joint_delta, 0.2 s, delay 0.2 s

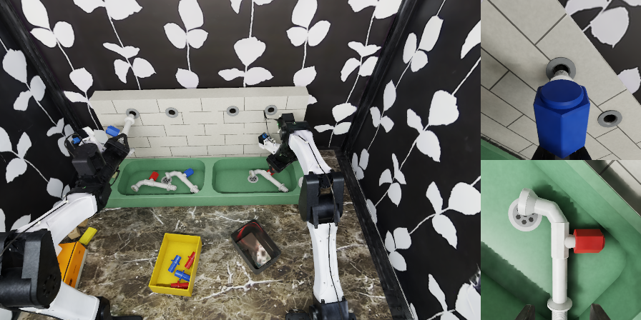R joints 8 137 131 -70 -8 -34, 513 -219 115, 22 17 -96, 66 -75 1, 44. L joints 1 87 55 27 4 -47, 485 302 296, 99 -5 -9, 3 -67 75, 21. Camera -143 -71 889, 67 -1 -74, -1 -100 0

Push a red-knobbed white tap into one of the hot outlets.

R499512499492497495501 L500500500500500500479
